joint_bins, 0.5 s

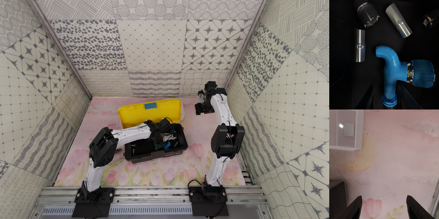R joints -2 112 110 -72 -3 -13, 429 -316 182, 27 5 -96, 17 -98 0, 66. L joints -52 121 93 -49 2 20, 274 -55 45, 9 -20 -97, -95 -31 -3, 36. Camera -120 -70 884, 63 -1 -77, -1 -100 0

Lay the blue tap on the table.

128 128 128 128 128 128 184 127 130 124 130 127 128 101
